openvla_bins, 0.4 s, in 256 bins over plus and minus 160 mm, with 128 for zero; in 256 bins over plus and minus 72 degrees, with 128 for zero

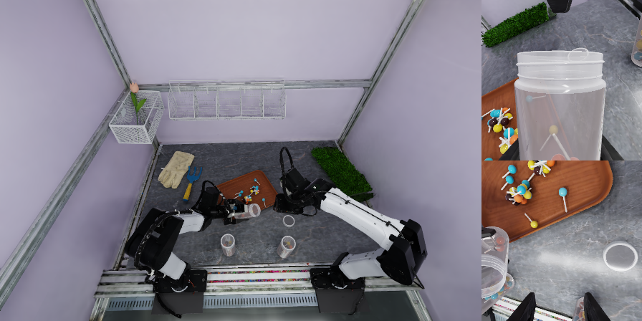R 159 198 813, -32 44 84, 95 18 27, 45. L 21 227 866, 90 12 42, 5 93 -37, 55. Camera 894, 0 -64 -77

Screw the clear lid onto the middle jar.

158 145 161 134 122 86 217 128 128 128 128 128 128 110
